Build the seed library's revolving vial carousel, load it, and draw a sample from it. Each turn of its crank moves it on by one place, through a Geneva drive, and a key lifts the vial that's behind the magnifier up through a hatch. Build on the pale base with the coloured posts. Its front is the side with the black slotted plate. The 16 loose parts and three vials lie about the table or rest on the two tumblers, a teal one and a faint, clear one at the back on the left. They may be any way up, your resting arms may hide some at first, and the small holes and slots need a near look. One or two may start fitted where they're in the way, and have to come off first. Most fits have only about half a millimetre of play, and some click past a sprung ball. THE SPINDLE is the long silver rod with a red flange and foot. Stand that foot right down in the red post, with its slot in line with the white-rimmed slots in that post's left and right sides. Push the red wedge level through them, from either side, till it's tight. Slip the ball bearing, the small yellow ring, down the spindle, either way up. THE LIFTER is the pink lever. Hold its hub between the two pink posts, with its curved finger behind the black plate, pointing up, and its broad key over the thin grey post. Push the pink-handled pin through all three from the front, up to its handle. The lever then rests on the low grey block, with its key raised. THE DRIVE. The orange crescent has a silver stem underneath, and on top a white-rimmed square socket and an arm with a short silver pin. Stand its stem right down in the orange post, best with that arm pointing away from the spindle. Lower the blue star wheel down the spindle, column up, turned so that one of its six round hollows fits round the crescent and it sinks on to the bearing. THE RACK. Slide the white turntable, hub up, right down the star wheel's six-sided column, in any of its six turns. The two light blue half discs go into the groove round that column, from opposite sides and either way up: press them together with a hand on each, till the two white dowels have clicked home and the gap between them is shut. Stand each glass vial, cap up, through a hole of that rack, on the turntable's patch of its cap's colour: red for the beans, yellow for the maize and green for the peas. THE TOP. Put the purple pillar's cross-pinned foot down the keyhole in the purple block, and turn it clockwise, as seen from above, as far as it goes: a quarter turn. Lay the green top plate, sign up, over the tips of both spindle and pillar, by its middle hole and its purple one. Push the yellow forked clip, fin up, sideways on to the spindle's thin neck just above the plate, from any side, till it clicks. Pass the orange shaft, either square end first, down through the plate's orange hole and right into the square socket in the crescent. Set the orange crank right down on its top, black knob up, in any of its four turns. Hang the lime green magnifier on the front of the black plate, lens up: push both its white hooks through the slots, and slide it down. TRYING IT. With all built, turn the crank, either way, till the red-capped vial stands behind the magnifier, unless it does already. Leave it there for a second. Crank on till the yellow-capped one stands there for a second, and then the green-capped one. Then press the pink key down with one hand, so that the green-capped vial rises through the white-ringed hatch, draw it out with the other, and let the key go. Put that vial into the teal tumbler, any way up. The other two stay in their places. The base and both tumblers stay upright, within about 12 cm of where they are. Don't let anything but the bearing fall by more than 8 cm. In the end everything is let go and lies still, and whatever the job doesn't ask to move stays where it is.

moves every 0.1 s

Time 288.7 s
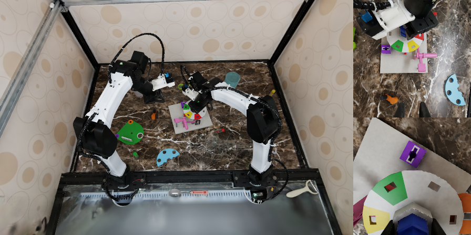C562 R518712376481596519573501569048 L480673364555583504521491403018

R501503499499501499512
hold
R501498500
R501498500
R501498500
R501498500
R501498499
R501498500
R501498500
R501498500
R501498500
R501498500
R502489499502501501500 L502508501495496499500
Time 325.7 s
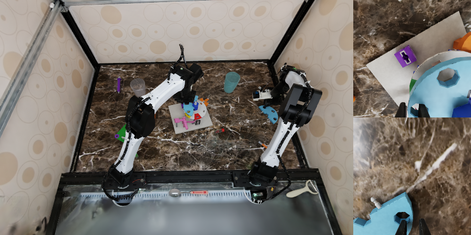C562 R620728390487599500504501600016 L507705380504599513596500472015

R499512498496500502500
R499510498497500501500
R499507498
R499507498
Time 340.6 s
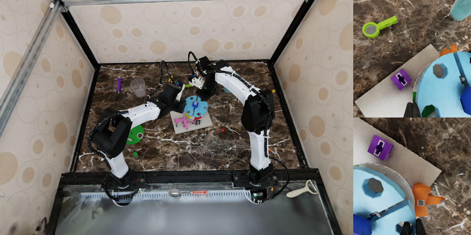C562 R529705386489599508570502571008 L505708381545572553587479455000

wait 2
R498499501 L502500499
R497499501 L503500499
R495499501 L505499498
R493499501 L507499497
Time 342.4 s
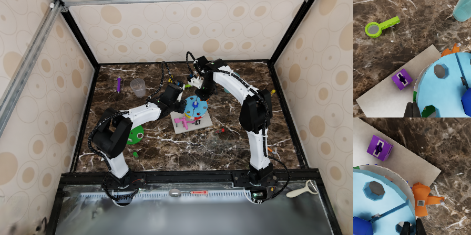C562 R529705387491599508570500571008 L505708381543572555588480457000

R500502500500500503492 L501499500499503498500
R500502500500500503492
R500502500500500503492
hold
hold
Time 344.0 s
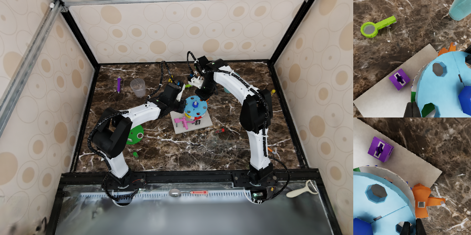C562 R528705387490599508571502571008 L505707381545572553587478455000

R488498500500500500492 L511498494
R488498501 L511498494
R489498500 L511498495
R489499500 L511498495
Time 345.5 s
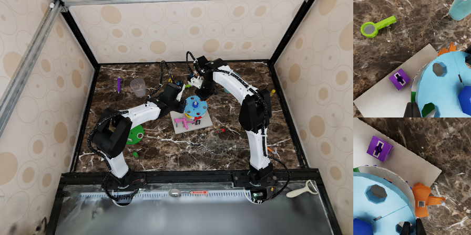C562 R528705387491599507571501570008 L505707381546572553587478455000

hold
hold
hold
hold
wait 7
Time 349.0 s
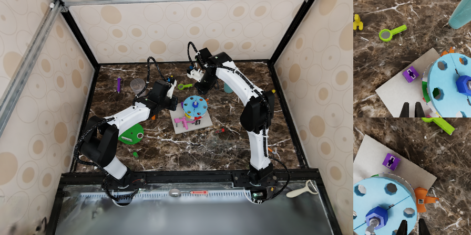C562 R525694389482597513571504570015 L494699381545569556588476458007

R519491486494500492500 L451512519494492509500
R518501487493500492500 L454508521495493508500
R517505489494500492500 L456504524497494507500
R516504491495500492500 L469505518497496505500
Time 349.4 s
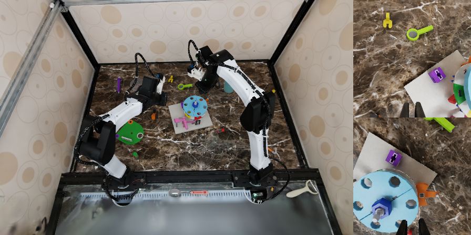C562 R526691388483598511571504570015 L481700387537573558592480466007

R516504493495500492500 L468507517496496505509
R516504493495500492500 L465507518496496506509
R514503495497500493500 L458505523496494506505
R512502496498500494500 L466505518497495505500
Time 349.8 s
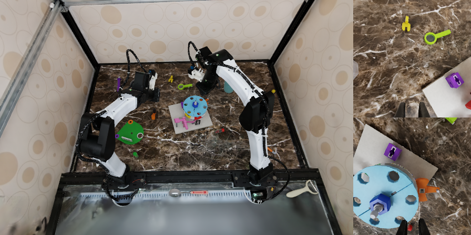C562 R528692386487599508571504570015 L471700393532574559594482472016

R509500498499499496500 L467506516496496505505
R505500499 L465507517495496505505
R502500500 L458506522495495506500
L465506517496495505500
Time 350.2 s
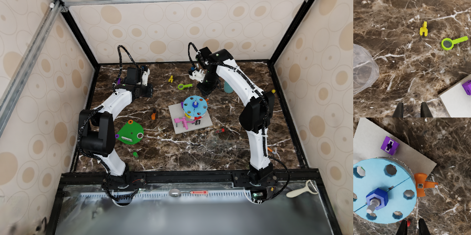C562 R529692385490599507570502571015 L461699399527575560596484477020

L467506515496496505505
L465507515495495505505
L459506521495494505500
L464507516495495504500
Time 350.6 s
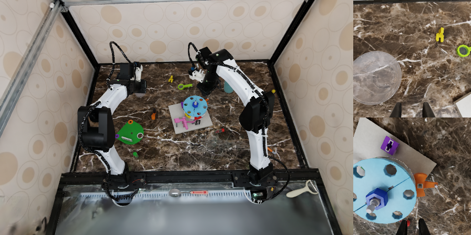C562 R529692385490599507570502571015 L452699405522576560597486482025

L464508514495495505505
L463508514494496505505
L457507520494494505500
L464507514495495504500
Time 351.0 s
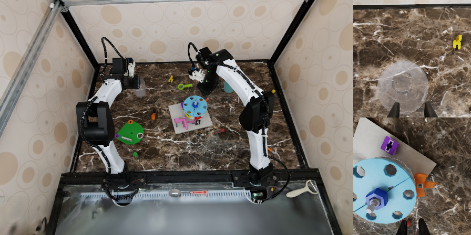C562 R529692385490599507570502571015 L442698411517578561598488487029

L464509512494495504505
L463509512494495504505
L457508519494494505500
L463509512494494504500
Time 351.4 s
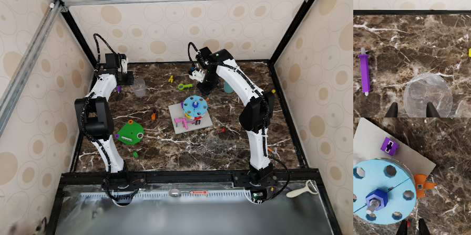C562 R529692386489599508570502571015 L434698416514578561599490491034

L463510511494494504505
L461511511493494505505
L454509517494493505500
L460511511494494505500
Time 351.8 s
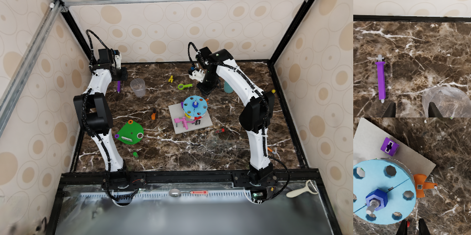C562 R529692386489599508570502571015 L423698423509579561600492497038

L462521507493494505505
L465529507492494505505
L464532510493493505500
L470527506494494504500
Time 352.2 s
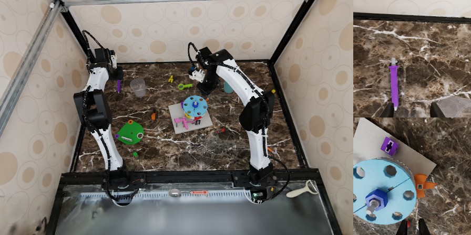C562 R529693386489599507570502571015 L416703427505581559600494501042

L475526501495495504500
L480523502496496504500
L482524503497496504500
L482527503497496503500
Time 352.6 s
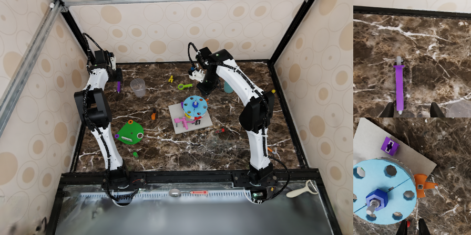C562 R529693386489599507570502571015 L413707428503582558600495503042

L482526501497496503500
L483522499497496503500
L484523497496496503500
L485525497495496503500
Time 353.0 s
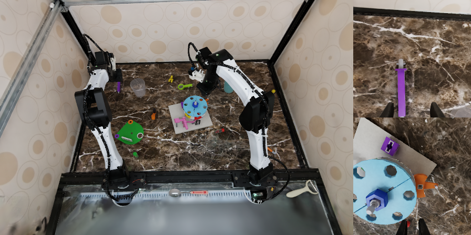C562 R529693386489599507570502571015 L412709429501581559600495504042

L484527496495496502500
L485529496495496502500
L485528495495496502500
L485524495495496502500
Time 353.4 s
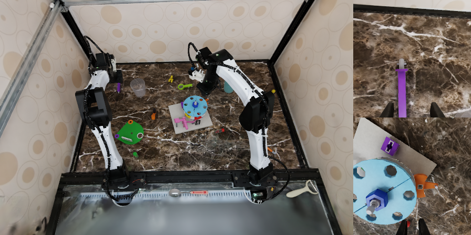C562 R529693386489599507570502571015 L412712429501581559600496504042

L486521495495496502500
L486519495495496502500
L486519495495496502500
L486519495495497502500
L486518495495497502500
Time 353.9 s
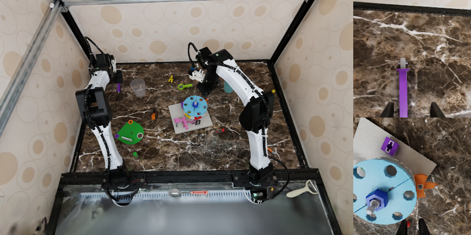C562 R529693386489599507570502571015 L411714429500582558600496505042

L488515495496497502500
L493508497497498501500
L498501498
hold
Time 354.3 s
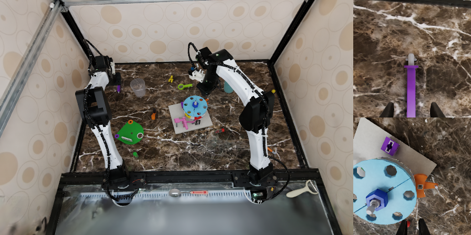C562 R529693386489599507570502571015 L408717428498583555600498508042

hold
hold
hold
L501498501
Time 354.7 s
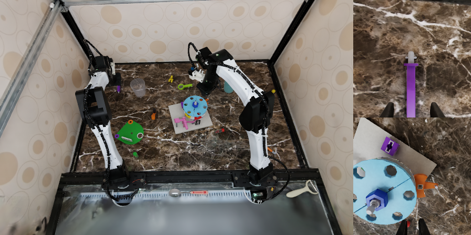C562 R529693386489599507570502571015 L408717428498584554600498508042

L501498502
L501498502
hold
hold
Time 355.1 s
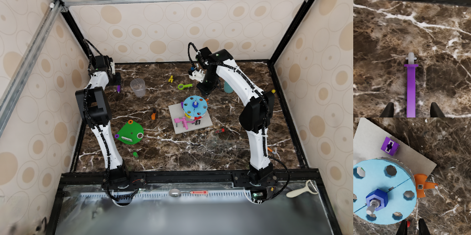C562 R529693386489599507570502571015 L408717428498584555600498508042

hold
L500509507502499500500
L498517512502498500500
L498516512503498500500
L497515514503498501500
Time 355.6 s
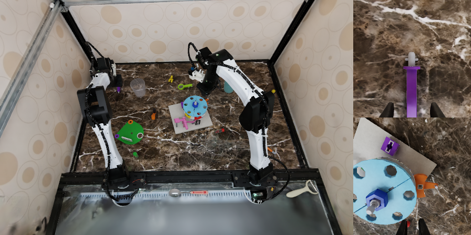C562 R529693386489599507570502571015 L408722429498584554600498508042

L497509515504498501500
L496507517505497501500
L497505514505497500500
L498504512504498500500
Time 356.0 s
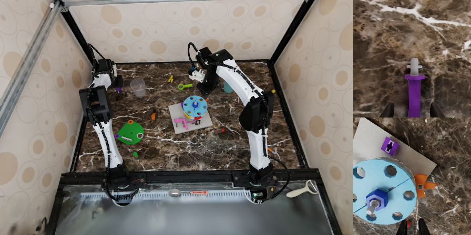C562 R529693386489599507570502571015 L407727432497584554600498509042

L499502512504498500500
L499501512504498500500
L499501510503499500500
L500502510
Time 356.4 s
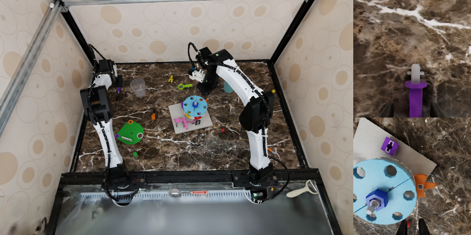C562 R529693386489599507570502571015 L406729434497583555600498509042

L500502510
L500502508
L501501506
L501499505
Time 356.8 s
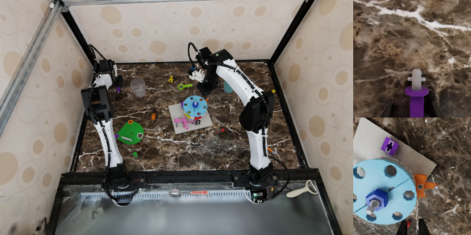C562 R529693386489599507570502571015 L406730435497583555600498509042

L501498505
L501498504
L501498504
L501498504
L501498503
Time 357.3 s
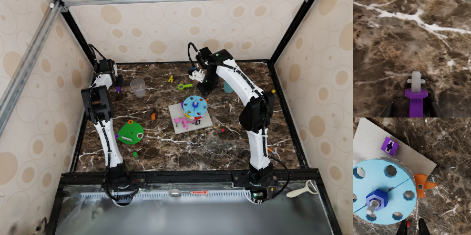C562 R529693386489599507570502571015 L406730436496583556600498510042

L501499502
hold
hold
hold
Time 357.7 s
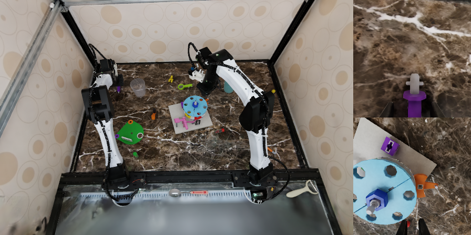C562 R529693386489599507570502571015 L407729437496582557599498510042

L500501499500500500460
L500501499500500500460
L500501499500500500480
L500501499500500500488
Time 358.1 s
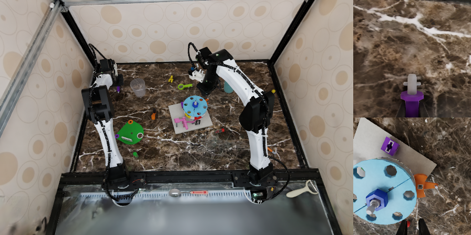C562 R529693386489599507570502571015 L407729437496582557599498510014

L500501498499500500488
L500501498499500500488
L500501498
L500501498
hold
L500501498
hold
hold
L500501498
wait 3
R498483500504498503500 L500488499
R496467501508496507500 L500475499
R491461500511493510500 L502461497500499499490
R486457500515490514500 L503447497501498498490
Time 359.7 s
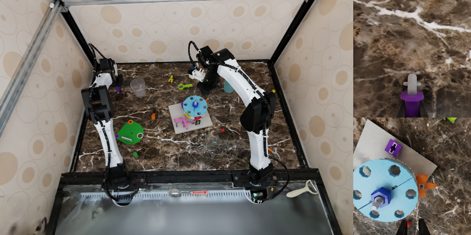C562 R528689385485598510568503573015 L407729435497585553599497510013

R485460501515490514500 L504439498503497498490
R483472502514489514504 L505427499505497498490
R481481505514488513500 L507422498506497498490
R480488505513487513500 L508422496505496497490
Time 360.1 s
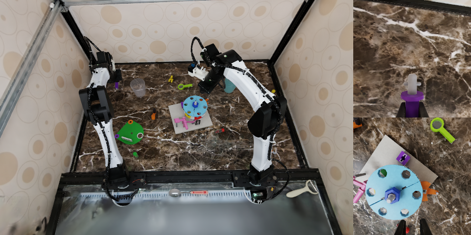C562 R525684384474595517561503579018 L408716434497585553599495513013

R483485507512490511500 L507438497504497498490
R480481508514489514500 L513444492502496496490
R477480507516487516500 L519448486500495495490
R478481505516487515500 L520450485500495495490
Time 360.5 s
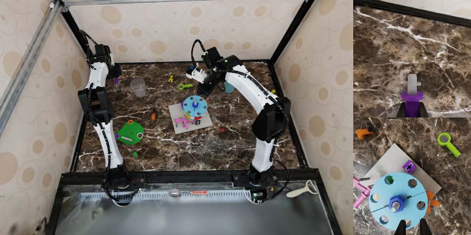C562 R522685383463591520553503585018 L412706432499586551598492517013

R474479506518485517506 L525449484498492491490
R470478508520484520506 L528451482496488488490
R467478506521482521505 L535460478493486485490
R465476507522481522500 L541474473489485483490
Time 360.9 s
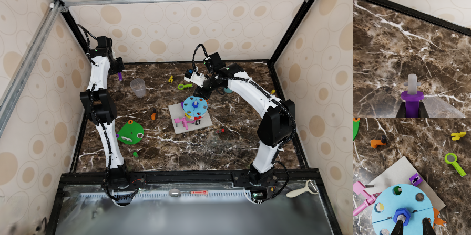C562 R517686382451584522543501590024 L419695429501588548596485525013

R470473509520485519500 L533486476490489486490
R470472508520485519500 L533490476489488485490
R470472506520484519500 L535494476489487484490
R474473504518486517500 L530494480491489487490
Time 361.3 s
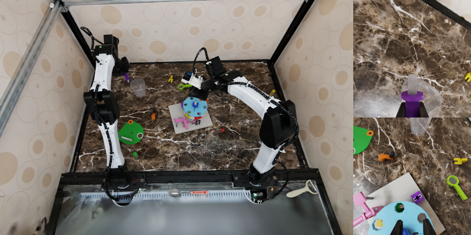C562 R510687383435573524530496595025 L431693422508592537588476540013

R475472504518486517505 L535495479490489486490
R476470504519486517505 L539493478489488484490
R480471503517488515500 L532491481491490486490
R484471502515490514500 L535491480491489485490
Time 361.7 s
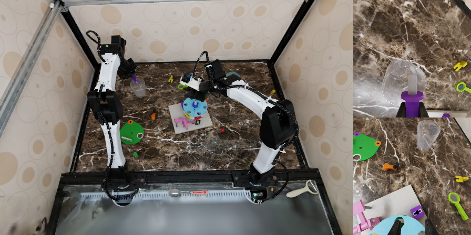C562 R506686383426563522521490597030 L441693418516594529581470551013

R487470502514492513500 L538493478489488484490
R490471502512493511500 L533493480491489486490
R492473502511495509500 L537494476489489485490
R493474502510496507500 L539493474488488484490
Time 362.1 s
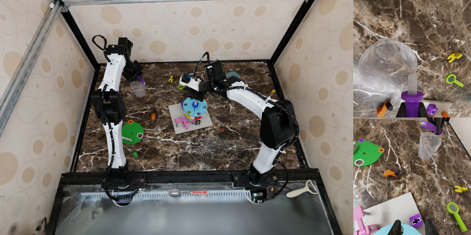C562 R504685383421558522517487598030 L451695414524595522571467562014

R495476502508497506500 L532487477491489486490
R496477502507498505500 L536483476491489485490
R496478502507498505500 L539480474490488484490
R496480501507498504500 L533481478492489486490
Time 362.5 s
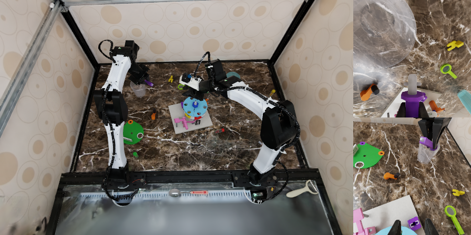C562 R503682383420555522516484597030 L461696409533593515561467572014

R497485501505499503500 L537483477491489485490
R498492501503499502500 L539484476490488483490
R499498502 L533483480492489485490
L537482480492489484490
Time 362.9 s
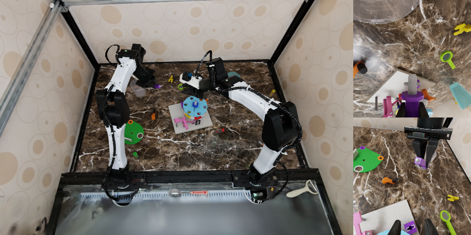C562 R502679383418552524515480597030 L470696403542590509549469581014

L540481480491488483490
L534482481492489485490
L537481480492489483490
R500502501 L537482481492488483490
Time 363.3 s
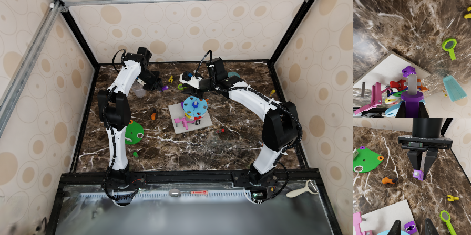C562 R502679383418552524515480597030 L480696398551586506537472589014

L534482483492489484490
L530486487493490485490
L525490490494491485490
L520494490494492487490
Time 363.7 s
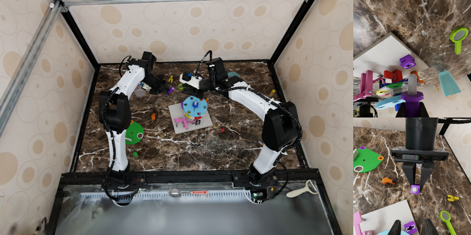C562 R502679383418552524515480597030 L487698395558581504525477594014

L517492492496493488490
L516488494498495489490
L513486494499496490490
L512486495499497491490
